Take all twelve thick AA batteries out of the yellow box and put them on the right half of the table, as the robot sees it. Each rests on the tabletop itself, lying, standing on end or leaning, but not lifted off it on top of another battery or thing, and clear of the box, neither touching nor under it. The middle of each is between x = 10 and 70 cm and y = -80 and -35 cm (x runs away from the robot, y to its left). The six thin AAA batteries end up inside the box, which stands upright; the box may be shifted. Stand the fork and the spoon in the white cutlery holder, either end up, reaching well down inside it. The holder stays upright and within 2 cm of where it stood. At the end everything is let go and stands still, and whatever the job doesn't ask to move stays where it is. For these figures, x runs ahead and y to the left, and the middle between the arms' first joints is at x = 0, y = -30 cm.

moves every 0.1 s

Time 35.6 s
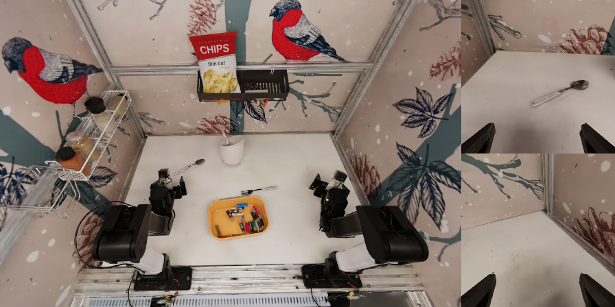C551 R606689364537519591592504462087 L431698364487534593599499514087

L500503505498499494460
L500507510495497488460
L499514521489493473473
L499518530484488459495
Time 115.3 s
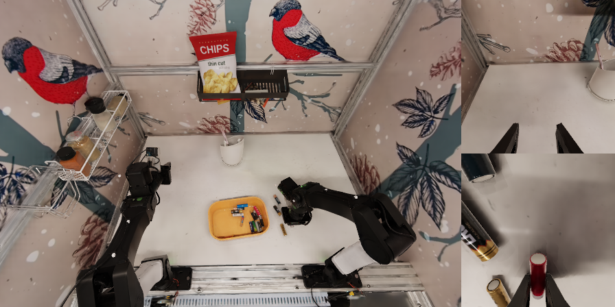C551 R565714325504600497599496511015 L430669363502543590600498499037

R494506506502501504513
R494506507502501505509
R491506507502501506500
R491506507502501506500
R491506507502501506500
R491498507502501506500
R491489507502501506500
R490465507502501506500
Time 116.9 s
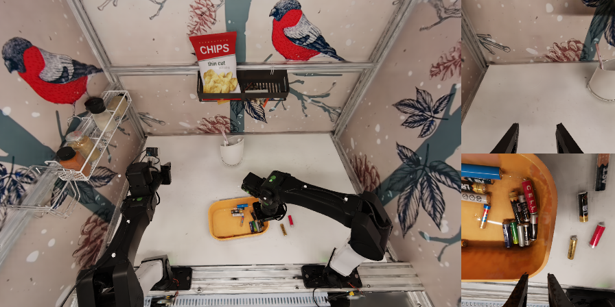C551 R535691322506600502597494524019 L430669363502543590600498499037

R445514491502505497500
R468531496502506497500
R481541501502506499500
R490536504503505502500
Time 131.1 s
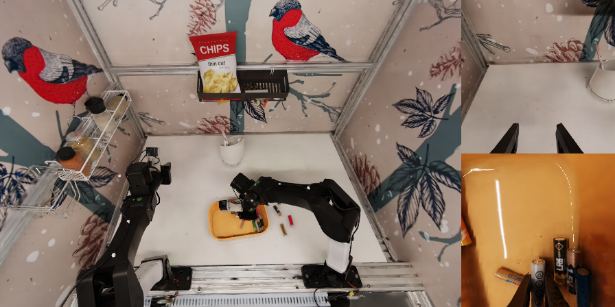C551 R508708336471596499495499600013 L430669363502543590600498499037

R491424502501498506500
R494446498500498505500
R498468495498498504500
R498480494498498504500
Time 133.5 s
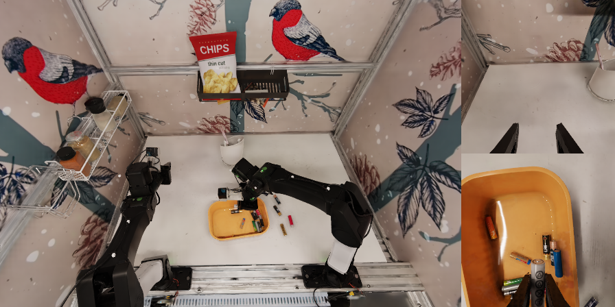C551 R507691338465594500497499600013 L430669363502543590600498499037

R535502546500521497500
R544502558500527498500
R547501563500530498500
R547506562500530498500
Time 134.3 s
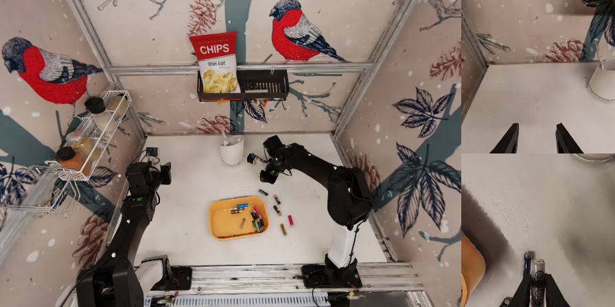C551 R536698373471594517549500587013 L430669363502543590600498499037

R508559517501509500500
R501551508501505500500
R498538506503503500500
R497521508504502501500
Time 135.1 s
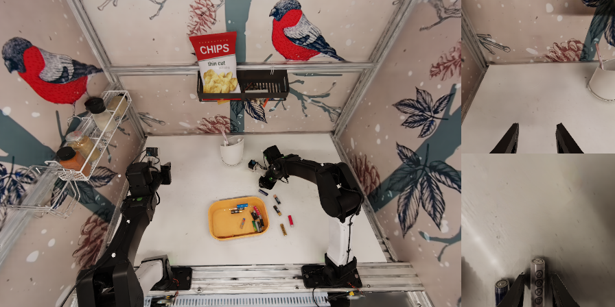C551 R537714376470593520553499585025 L430669363502543590600498499037

R501509498
R501509497
R501509496
R502499496
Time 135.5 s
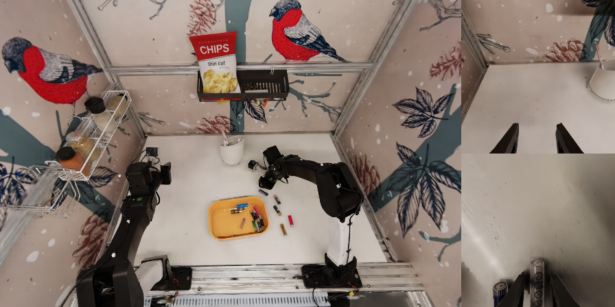C551 R537715376470593520553499585025 L430669363502543590600498499037

R502489497
R503464497
R502439497
R490423486501510499538
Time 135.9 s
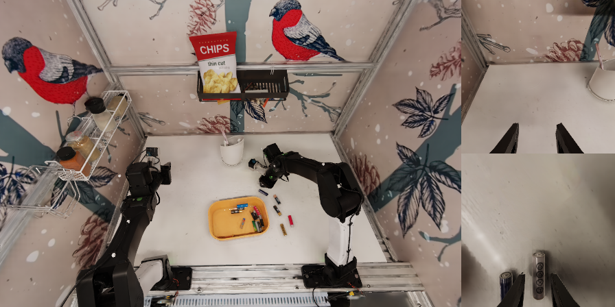C551 R537709376473595518554500584034 L430669363502543590600498499037

R478415473503519499538
R464437449503531499521
R456462437503540500500
R457483434504548501500
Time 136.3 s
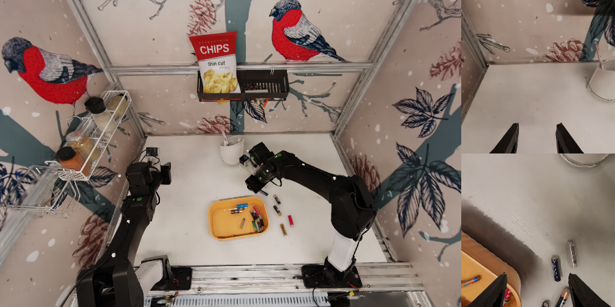C551 R523692359478594527571497570063 L430669363502543590600498499037

R461493437505554503500
R464496448509556505500
R467498453512556508500
R480516470511546507500
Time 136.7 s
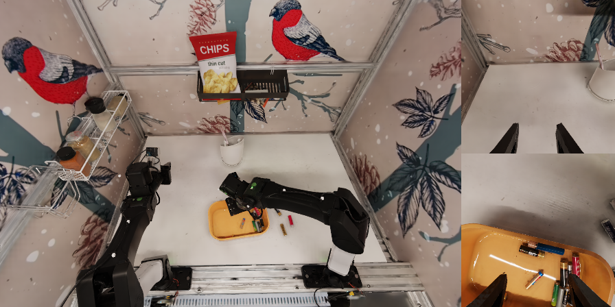C551 R509692338488592537592496539063 L430669363502543590600498499037

R492534486509536505500
R501535500507524503500
R504527509507516502500
R499509510507509503500
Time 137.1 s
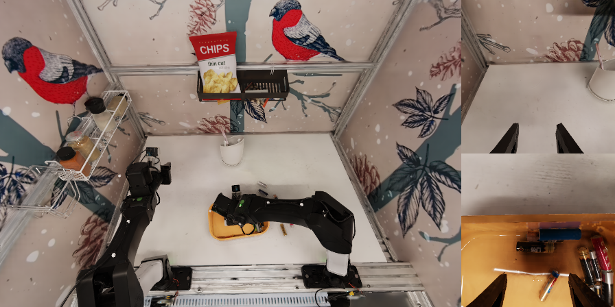C551 R507706331499591542599495513063 L430669363502543590600498499037

R497498510506505504500
R498494508505503502500
R501494507505502501500
R502495505504502500500
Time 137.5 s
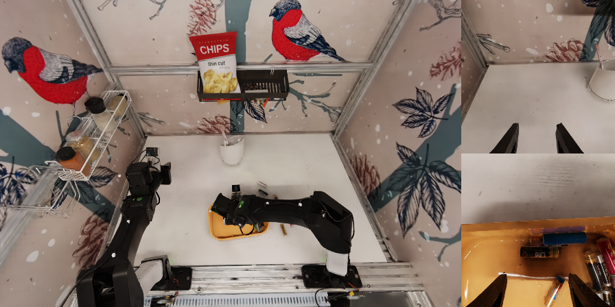C551 R506706332497590543599498511063 L430669363502543590600498499037

R502495505504502499500
R502494504503501499500
R501495503
R501496502
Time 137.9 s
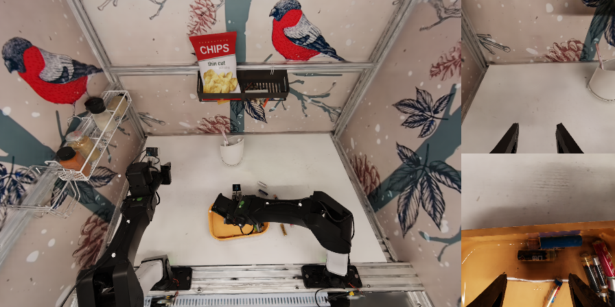C551 R507706333498589546600497509063 L430669363502543590600498499037

R500496501
R500497501
R499497500
R498497500
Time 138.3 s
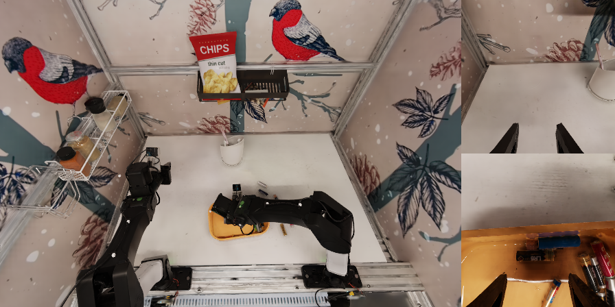C551 R507706333499589546600496509063 L430669363502543590600498499037

R498497500
R498497501
R499498500
hold
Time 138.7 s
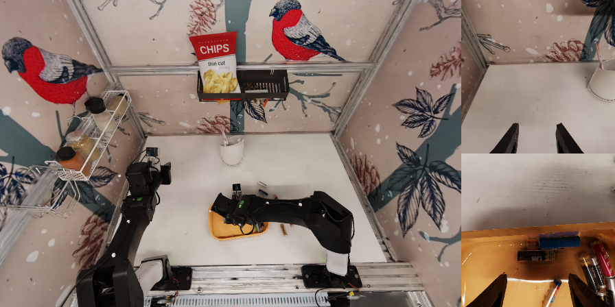C551 R507705334499589546600496509063 L430669363502543590600498499037

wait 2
R499502501496499500500
R498504502492499500500
R497513505492498500500
R499525507493499499500
R501536506495498498500
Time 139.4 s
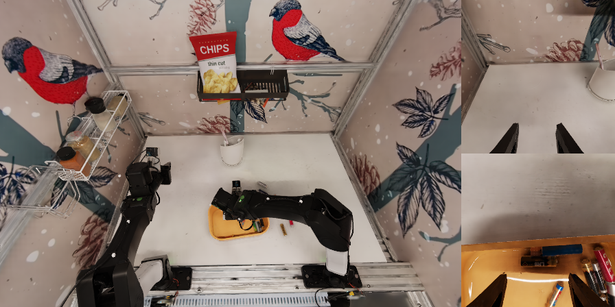C551 R506704336497590543600499509063 L430669363502543590600498499037

R499540505496498498500
R499531503497498499500
R500523501497498499500
R501518498497499499500
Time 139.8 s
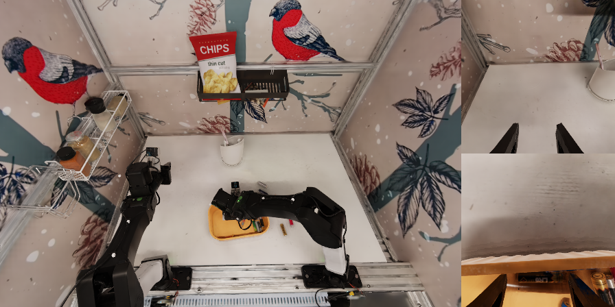C551 R505711338497591542600499510063 L430669363502543590600498499037

R502516497497499499500
R503517496497499498500
R504517496497499498500
R504515496497499498500
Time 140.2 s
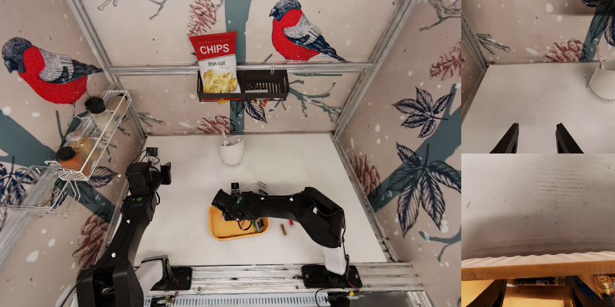C551 R505713338497591541599498510063 L430669363502543590600498499037

R503510498498499498500
R501503500
R501503499
R501503499
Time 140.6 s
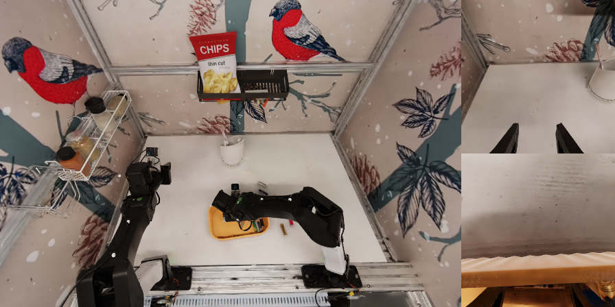C551 R506714337497591541599498511063 L430669363502543590600498499037

R501502499
R501502499
R501502499
R501502499
R501502499
R501502499
R501502499
R501502499
R501502499499500500477
R501502499499500500477
R501502499499500499487
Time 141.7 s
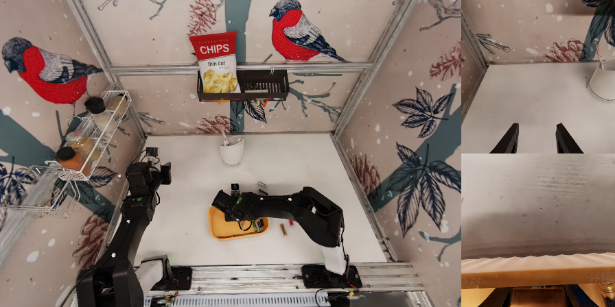C551 R505714338497591541599498511049 L430669363502543590600498499037

R501502499499500499493
R502492496499500499493
R502483493499500500493
R501461494
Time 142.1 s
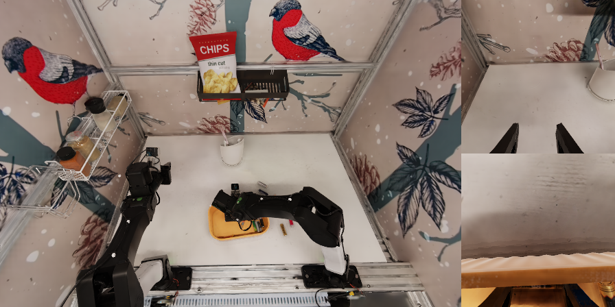C551 R506714337498592540599497511049 L430669363502543590600498499037

R501438495
R499427499
R496422503503501505490
R499439502504501505490
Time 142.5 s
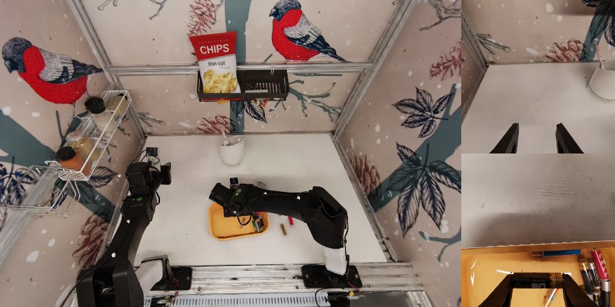C551 R505702337500593537599495511049 L430669363502543590600498499037

R502459500503501503490
R503473498503501502490
R500474500504501504490
R496474502505501505490
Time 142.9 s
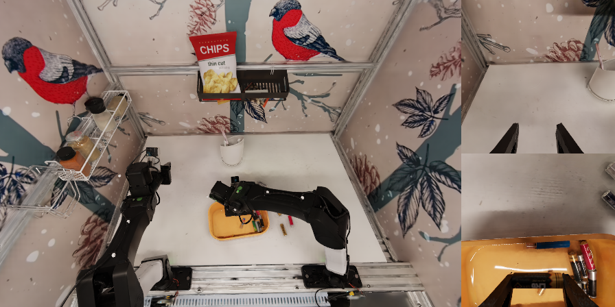C551 R507699336503593536599493511049 L430669363502543590600498499037

R495474504505501506490
R495474504505501506490
R495478504505501505490
R497487503503501503490
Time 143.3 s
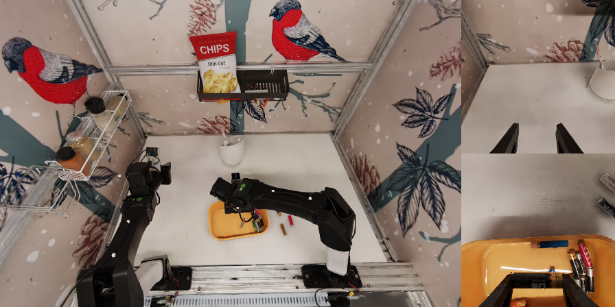C551 R506692337498592539599498511049 L430669363502543590600498499037

R499497501
R501503499
R501504499
R501504499
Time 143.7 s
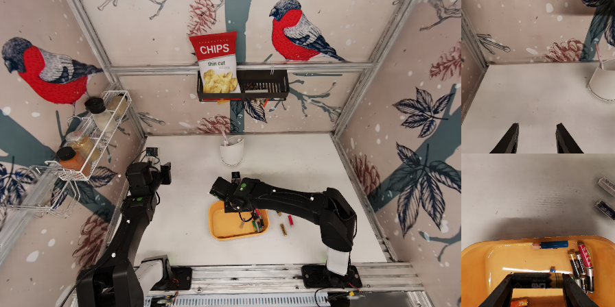C551 R506691337498592540599498510049 L430669363502543590600498499037

R501504499
R501504500
R501504500
R501504499
R501504499
R501504500
R509503504
R518503509
R540501522
R556493534
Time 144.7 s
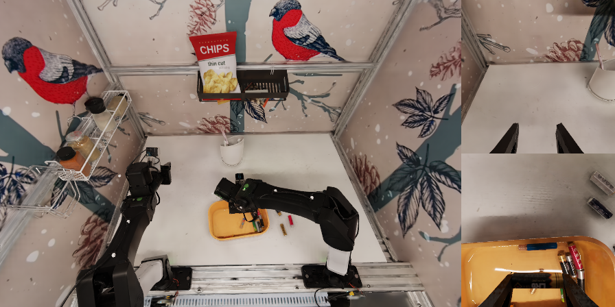C551 R511695337502592538599494510049 L430669363502543590600498499037

R567485544502499504490
R567483546503497505490
R564488544502494505490
R563494542501492504490
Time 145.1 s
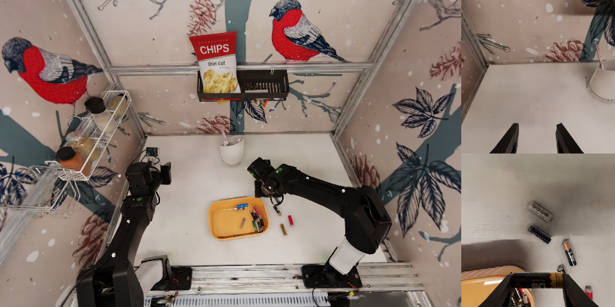C551 R540692353504592538600494503049 L430669363502543590600498499037

R555510538501491504490
R546524533502490504490
R525541523502490504490
R508551518503491505490
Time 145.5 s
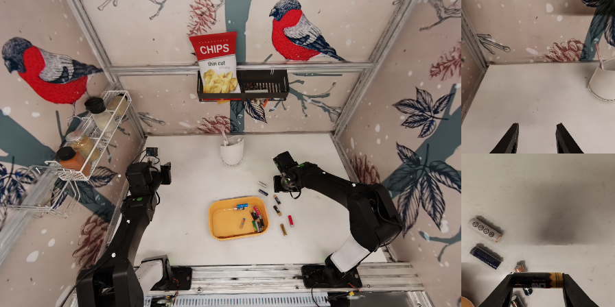C551 R559702361504593536600494504049 L430669363502543590600498499037

R494547515504492505490
R490539513504494505490
R489521514506495506490
R490511515506496506490
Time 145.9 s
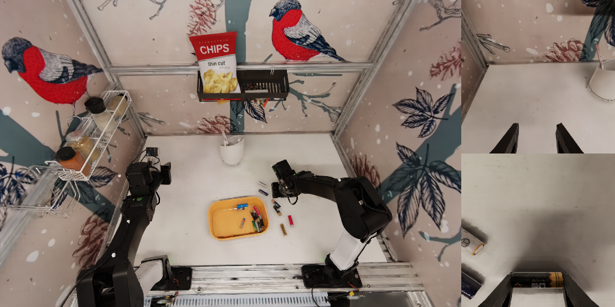C551 R558714362502593536599494508049 L430669363502543590600498499037

R492508510504497505514
R495507505501498504512
R497507501499498503509
R498507499499498502500
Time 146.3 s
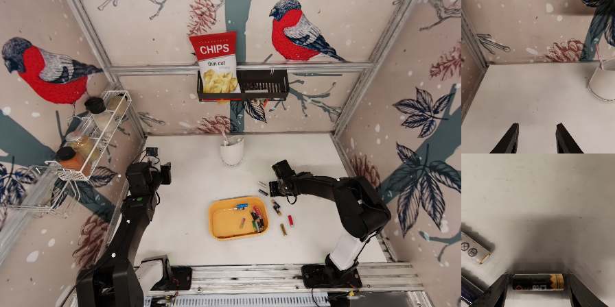C551 R557714365500591541600496509060 L430669363502543590600498499037

R498507499498498502500
R498507499498498502500
R499498498498498502500
R499488498
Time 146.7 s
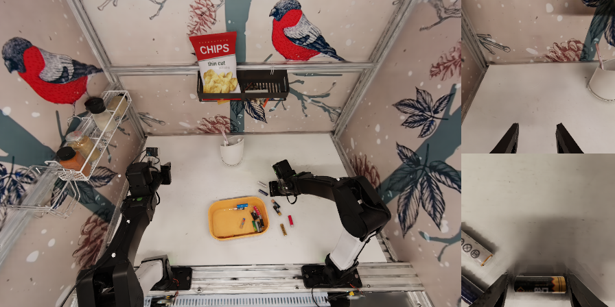C551 R556714365498591541599498510060 L430669363502543590600498499037

R499462497
R499437497
R487420489498497499460
R475414478498494498460
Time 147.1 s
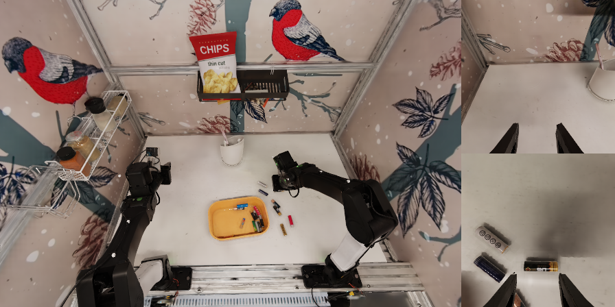C551 R554700365497592539599498512032 L430669363502543590600498499037

R461442454492490495474
R453470434487488492495
R453490426484488490500
R454493429485489490500
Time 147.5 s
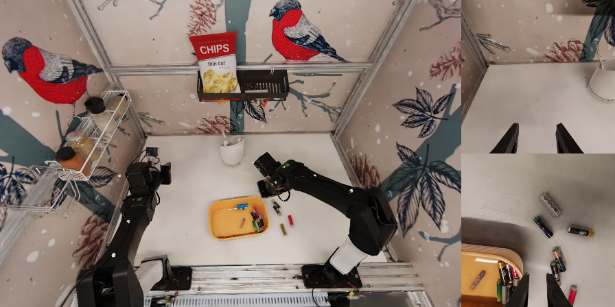C551 R538690351495595530596496529017 L430669363502543590600498499037

R458503441488491492500
R462513449489493493500
R478530465492497495500
R488540481495500497500
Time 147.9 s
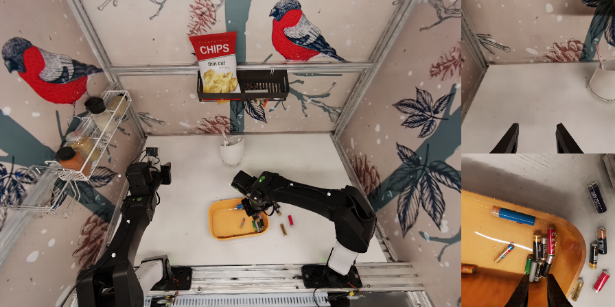C551 R524697333501599516590492543017 L430669363502543590600498499037

R496536493
R496529499501503502500
R493512503503503504500
R492501504503502504500
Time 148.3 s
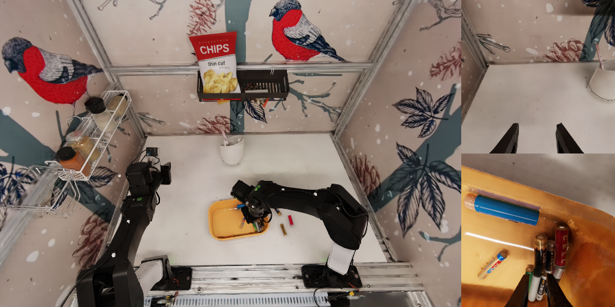C551 R525708331503599515590491542017 L430669363502543590600498499037

R494496504502502503500
R497496503502502502500
R498496501
R498496501
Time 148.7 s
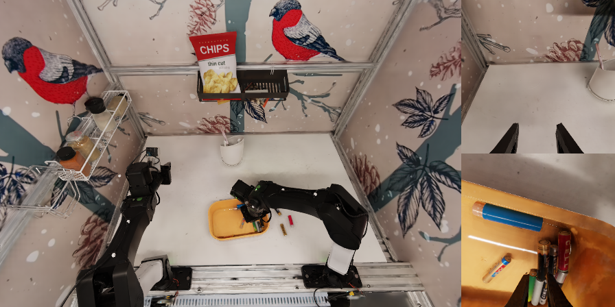C551 R523708332501599516591492541017 L430669363502543590600498499037

R500496501
R500496500
R500496500
R500496500
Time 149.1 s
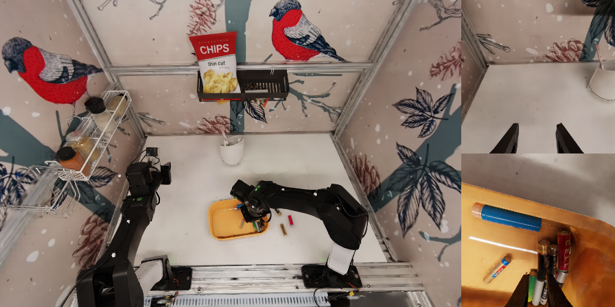C551 R523708332501599516591493540017 L430669363502543590600498499037

R500496501
R499496501
R499496501
R499496501
R499496501
R499497501
R499497501
R499498501
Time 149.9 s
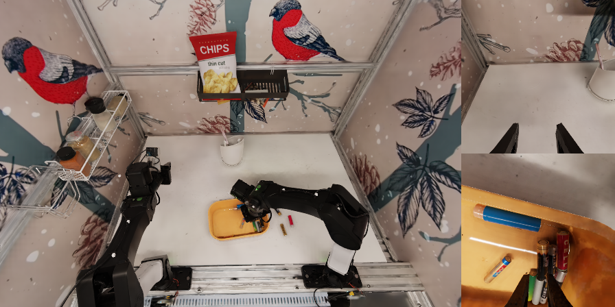C551 R523707332501599517591493540017 L430669363502543590600498499037

hold
hold
R499502501498501499500
R500504501497503499500
R501512502497503499500
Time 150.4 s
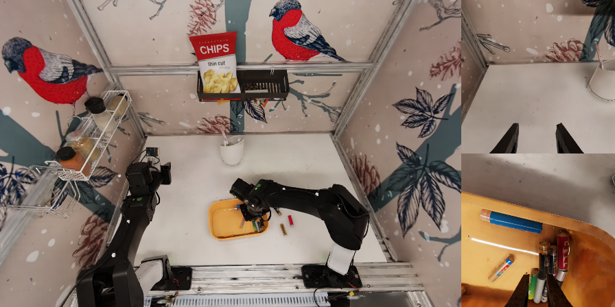C551 R523706333500599517591493540017 L430669363502543590600498499037

R503522501497503498500
R504529500496502498500
R504534499496501497500
R505530499496501498500
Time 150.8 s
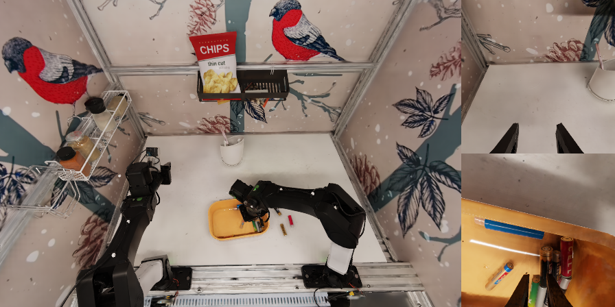C551 R522709333501599517592493539017 L430669363502543590600498499037

R505523498497501498500
R504517498497501499500
R505516498497501499500
R505516498497501498500
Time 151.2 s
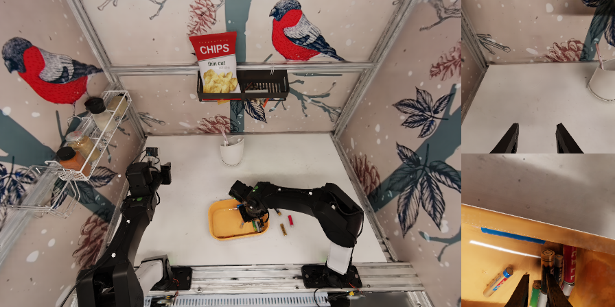C551 R522710333500599517592493539017 L430669363502543590600498499037

R506516497496501498500
R506516497496501498500
R506515497497501498500
R506515497497501498500
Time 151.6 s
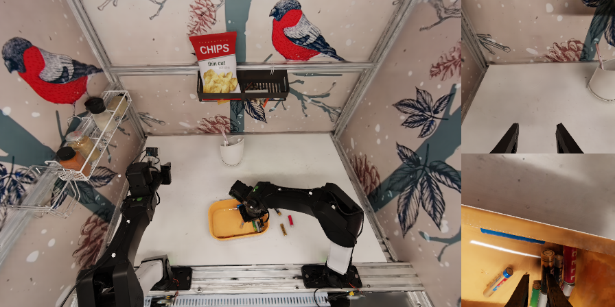C551 R522710333500599517592493539017 L430669363502543590600498499037

R506515497497501498500
R506515497497501498500
R506515497497501498500
R506515497497501497500
R506508497497501497500
R506501497497501497500
R506500498497501497500
R507499498497501497500
R506499499497501498500
R506499498498501498500
R505499498498500498500
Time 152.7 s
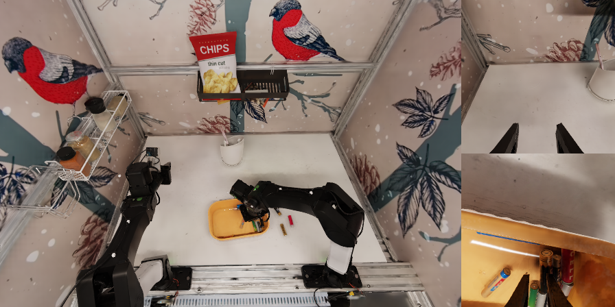C551 R522710333500599516592494538017 L430669363502543590600498499037

R503499498
R504499497
R504499497
R503499498
R503499497
R502499498
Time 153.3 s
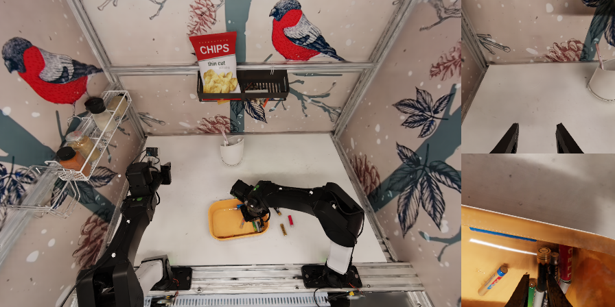C551 R523710333502599515592493538017 L430669363502543590600498499037

hold
R497498502
R496497503
R495497503
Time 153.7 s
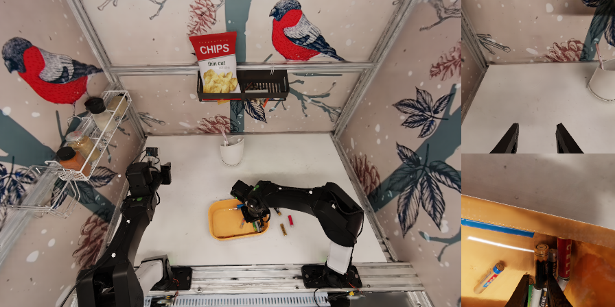C551 R524711332503599513592492538017 L430669363502543590600498499037

R496498503
R496498503
R497499502
R498499502
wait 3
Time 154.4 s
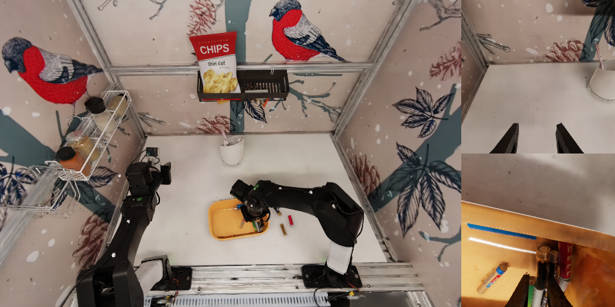C551 R524710333502599514592492539017 L430669363502543590600498499037

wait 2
R500502500
R500504500
R500506499
R500508499
R501510498
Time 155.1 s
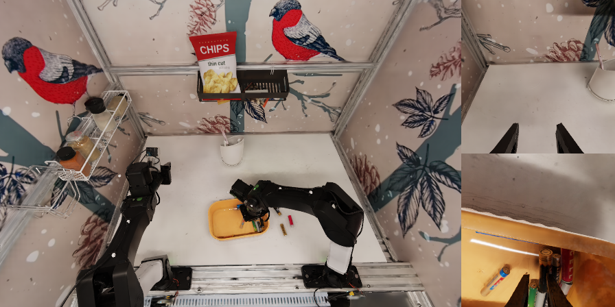C551 R523710333501599515592493539017 L430669363502543590600498499037

R501513496
R502514496
R502516496
R503516496
R503515496
R503515496
R503515496
R503515496
R503515497
R503515497
R503515497
R503515497
R503515497
R503515497
R503515497
R503515497
R503509497
R503503497
R503502497498501498511
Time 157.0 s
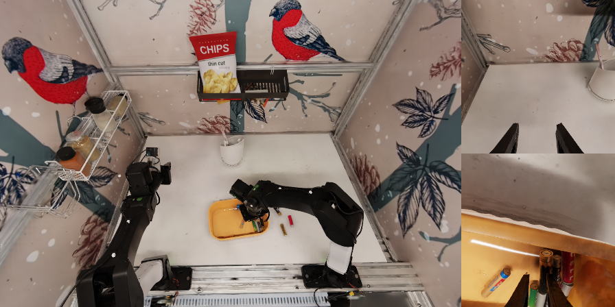C551 R522710333500599515592494539019 L430669363502543590600498499037

R503501497498501498511
R503501497498501498507
R503502496
R502504497
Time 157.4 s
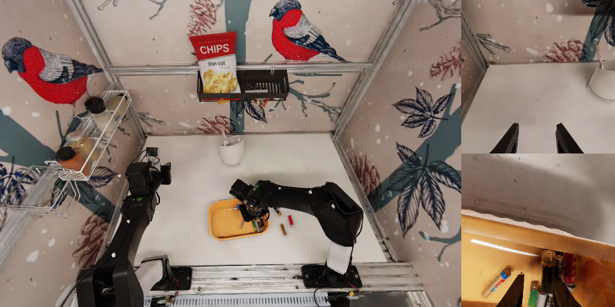C551 R522711334500599515592494539027 L430669363502543590600498499037

R502506497
R503506496
R503506496
R503506496
R503506496
R503506496
R503506496
R503505497
R503505497
R504505497
R503505497
R503505497
R503505496
R503505497
R503503497499501498495
R503501497499501498495
R501502496499501498485
R499502496498500499488
